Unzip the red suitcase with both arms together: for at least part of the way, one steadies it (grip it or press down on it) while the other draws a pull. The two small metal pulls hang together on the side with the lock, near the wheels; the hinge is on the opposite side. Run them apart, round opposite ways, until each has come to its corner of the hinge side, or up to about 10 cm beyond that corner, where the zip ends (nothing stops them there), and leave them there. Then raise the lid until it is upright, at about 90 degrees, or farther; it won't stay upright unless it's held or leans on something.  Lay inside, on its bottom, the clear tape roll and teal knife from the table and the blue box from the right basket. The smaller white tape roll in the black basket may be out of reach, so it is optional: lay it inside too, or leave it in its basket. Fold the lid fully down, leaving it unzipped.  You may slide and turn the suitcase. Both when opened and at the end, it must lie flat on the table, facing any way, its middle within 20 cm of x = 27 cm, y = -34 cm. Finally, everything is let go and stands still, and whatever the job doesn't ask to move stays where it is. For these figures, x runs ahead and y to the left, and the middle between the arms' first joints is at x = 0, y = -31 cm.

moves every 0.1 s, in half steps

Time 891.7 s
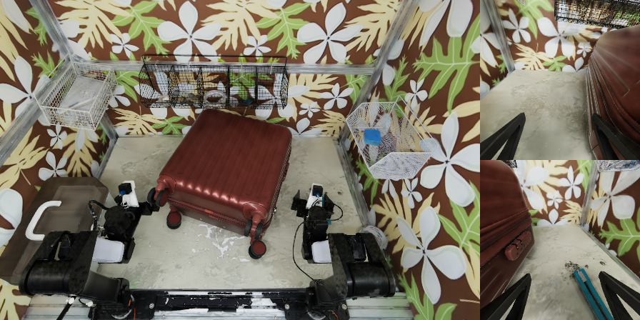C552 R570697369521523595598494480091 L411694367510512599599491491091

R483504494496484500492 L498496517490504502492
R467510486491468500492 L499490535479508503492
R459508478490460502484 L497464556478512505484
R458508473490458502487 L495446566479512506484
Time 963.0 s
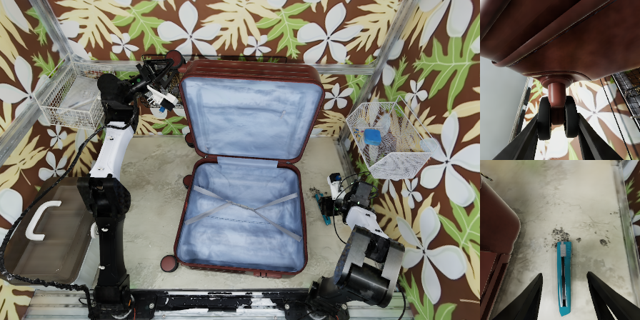C552 R586708367490578562599501514059 L446600423585474546495583556047

L454512535482484487500
L454512535482484487500
L454512535482484487500
L454512535482484487500
L454512535482484487500
L454512535482484487500
L500500500500500500500
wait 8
R487488476491496505500
R472474453483490507500
R459462433474486512500
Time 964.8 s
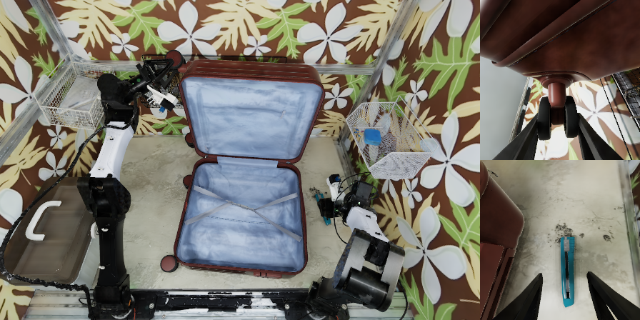C552 R585708365489580559599503515059 L446600423585474546495583556047

R467464449480488508500
R462468441478484509494
R453472431475482510494
R447460421472478511487
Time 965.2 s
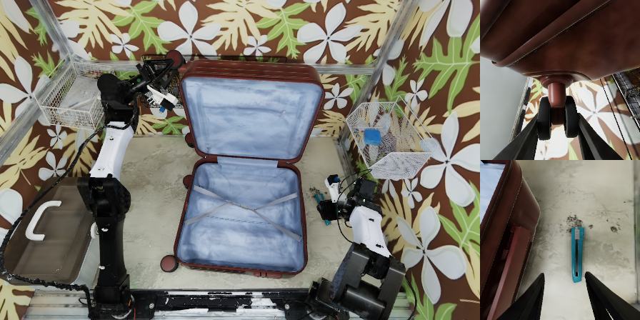C552 R580702358483584551598508520054 L446600423585474546495583556047

R457462437480480508488
R455460436480480510487
R450462429477478511487
R446452423475478510488
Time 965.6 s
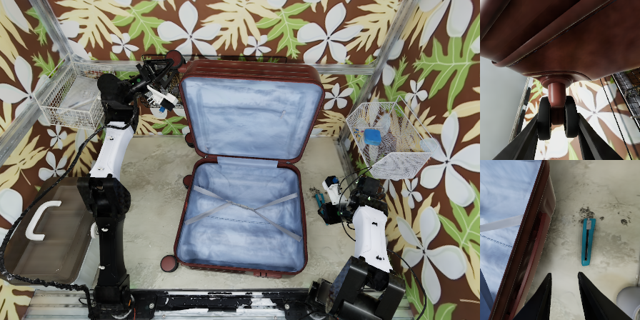C552 R575694349476588542595513527032 L446600423585474546495583556047

R455462441482482509493
R450462438480480510487
R445462435477480511487
R443456435477478511491
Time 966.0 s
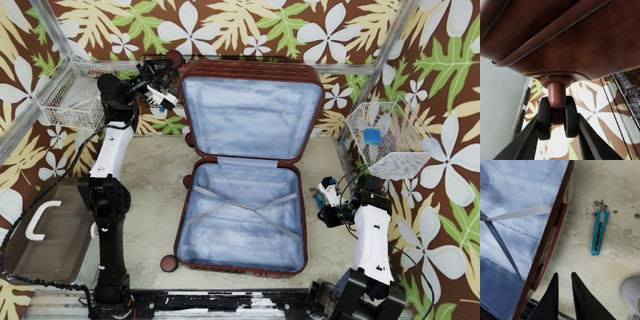C552 R570688343472589535593517532017 L446600423585474546495583556047

R431452436478478509490
R422458436475478510491
R433470445475482510494
R431478455475484510500
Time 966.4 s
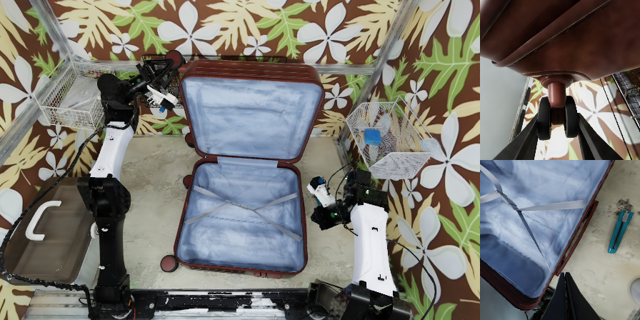C552 R559681336465591524588523542000 L446600423585474546495583556047

R424484463473486509500
R426488469476486508500
R425494475476488508500
R424502483473490509500
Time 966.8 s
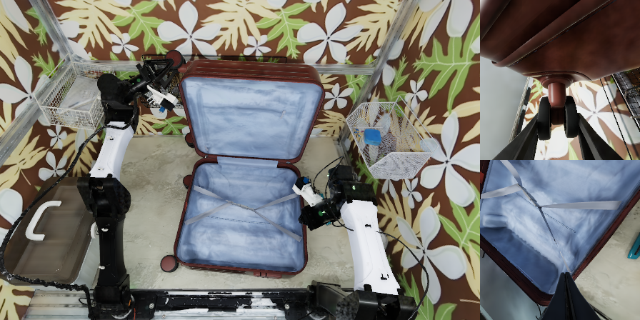C552 R547680333460591513582529549000 L446600423585474546495583556047

R415504488473488509500
R410506488473486509500
R410504488475486510500
R408504489475486510500
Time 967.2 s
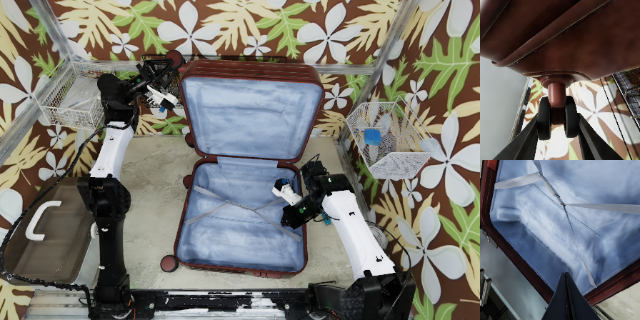C552 R533681332456590497575538553000 L446600423585474546495583556047

R435500493482492509500
R434500490480490508500
R427498485480488508500
R409500481476482508500
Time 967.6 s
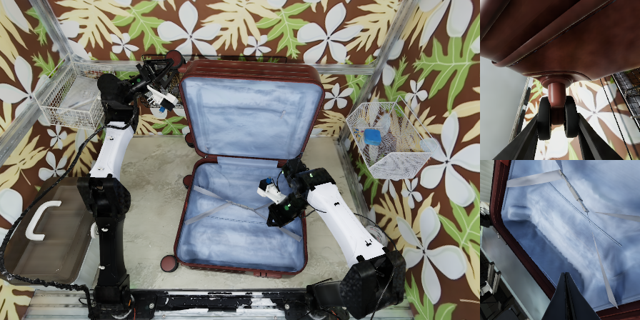C552 R522682331454588487570545556000 L446600423585474546495583556047

R434500481479488506500
R436500480479488507500
R431498478479486507500
R413498469476480508500
